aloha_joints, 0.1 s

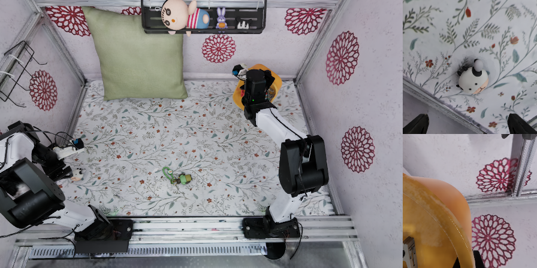R joints 12 102 72 16 42 -70, 520 -306 279, 85 -50 -16, 4 -23 97, 4. L joints 40 91 65 -63 4 91, 216 471 98, 7 -4 -100, -79 -62 -3, 80. Camera -108 -36 890, 51 -2 -86, -1 -100 1
[0.694, 1.581, 1.127, -1.106, 0.069, 1.595, 0.90, 0.203, 1.778, 1.262, 0.275, 0.729, -1.226, 0.04]

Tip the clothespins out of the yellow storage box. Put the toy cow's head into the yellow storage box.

[0.696, 1.610, 1.132, -1.126, 0.085, 1.667, 0.91, 0.165, 1.784, 1.082, 0.833, 0.572, -1.577, 0.00]
